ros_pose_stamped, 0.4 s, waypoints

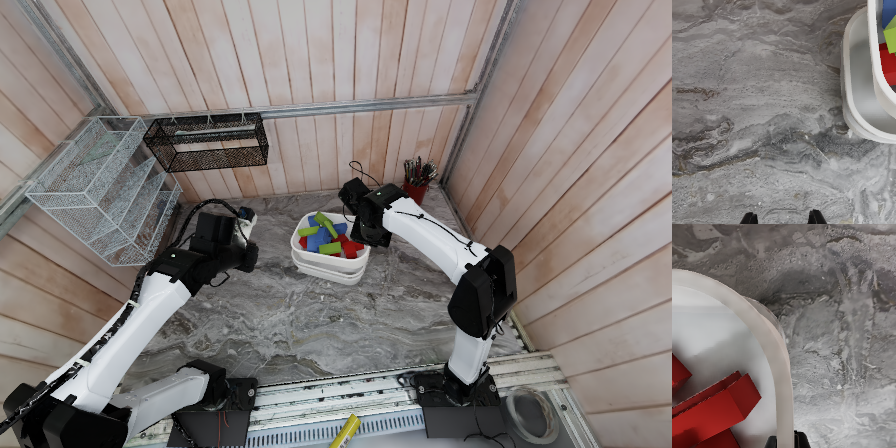R 352 -110 181, 33 -7 -94, -32 -95 -4, 6. L 307 219 216, 65 -13 -75, -29 -95 -9, 24. Camera -88 -21 805, 63 1 -78, -1 -100 -3
right_pose: {position: {x: 0.3520, y: -0.1102, z: 0.1814}, orientation: {x: 0.972, y: -0.163, z: 0.172, w: 0.006}}
right_gripper: {position: 0.0056}
left_pose: {position: {x: 0.3069, y: 0.2194, z: 0.2156}, orientation: {x: 0.923, y: -0.154, z: 0.352, w: 0.012}}
left_gripper: {position: 0.0243}

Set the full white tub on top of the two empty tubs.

right_pose: {position: {x: 0.3583, y: -0.0956, z: 0.1566}, orientation: {x: 0.973, y: -0.155, z: 0.172, w: 0.007}}
right_gripper: {position: 0.0000}
left_pose: {position: {x: 0.3069, y: 0.2199, z: 0.2153}, orientation: {x: 0.923, y: -0.153, z: 0.353, w: 0.011}}
left_gripper: {position: 0.0247}
